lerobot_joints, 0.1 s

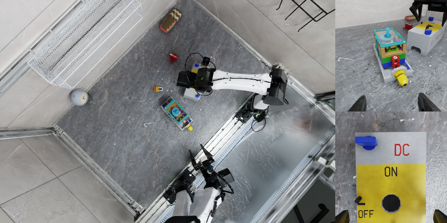R joints 31 109 87 -70 22 96, 330 -180 109, 16 -33 -93, -90 -43 0, 95. L joints -110 77 25 -32 -79 -84, 94 90 115, 91 -35 -20, -36 -93 -1, 60. Camera 289 91 928, 5 -5 -100, -73 -68 0
{"right_j1.pos": 31.1, "right_j2.pos": 108.7, "right_j3.pos": 86.7, "right_j4.pos": -70.1, "right_j5.pos": 21.7, "right_j6.pos": 95.5, "right_grip.pos": 99, "left_j1.pos": -109.9, "left_j2.pos": 77.0, "left_j3.pos": 24.6, "left_j4.pos": -32.5, "left_j5.pos": -78.8, "left_j6.pos": -84.1, "left_grip.pos": 63}

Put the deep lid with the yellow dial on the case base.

{"right_j1.pos": 30.6, "right_j2.pos": 109.1, "right_j3.pos": 85.5, "right_j4.pos": -68.3, "right_j5.pos": 21.6, "right_j6.pos": 95.0, "right_grip.pos": 100, "left_j1.pos": -109.9, "left_j2.pos": 77.0, "left_j3.pos": 24.6, "left_j4.pos": -32.5, "left_j5.pos": -78.8, "left_j6.pos": -84.1, "left_grip.pos": 62}
